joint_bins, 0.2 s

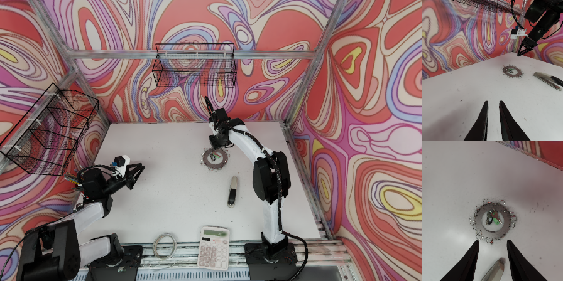R joints 24 116 103 -51 0 -1, 451 -109 146, 39 18 -91, 40 -92 -1, 44. L joints 12 69 17 37 52 11, 315 234 164, 75 -64 -17, -65 -76 3, 17. Camera -121 -65 873, 63 -1 -77, -2 -100 0

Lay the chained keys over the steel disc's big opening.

done
